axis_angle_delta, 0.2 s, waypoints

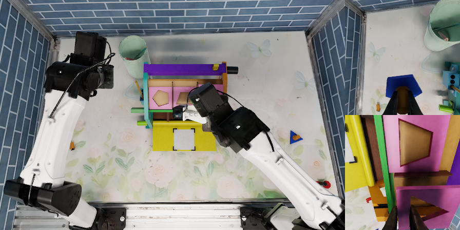R 355 -87 214, 51 0 -86, 86 -2 51, 16. L 453 264 244, 45 22 -86, 5 -97 -23, 14. Camera 154 18 868, 26 2 -97, -1 -100 -2

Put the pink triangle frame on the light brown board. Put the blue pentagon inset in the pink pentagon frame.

right position: 0.2 0.1 0.2; rotation: 0.29 -0.92 -0.28 0.9; gripper: 0.0
left position: 0.2 0.0 -0.4; rotation: -0.34 0.94 0.01 0.5; gripper: 0.0
